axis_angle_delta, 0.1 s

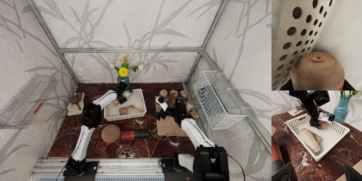R 319 -186 195, 52 76 -39, 82 -57 -2, 93. L 524 73 41, 44 0 -90, -76 -54 -38, 66. Camera -91 -45 878, 64 -1 -76, -4 -100 -1

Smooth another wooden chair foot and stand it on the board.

right position: 0.0 0.0 0.0; rotation: -0.06 0.96 -0.29 0.1; gripper: 9.4
left position: 0.7 -0.2 5.4; rotation: -0.73 -0.67 -0.12 3.2; gripper: 2.4
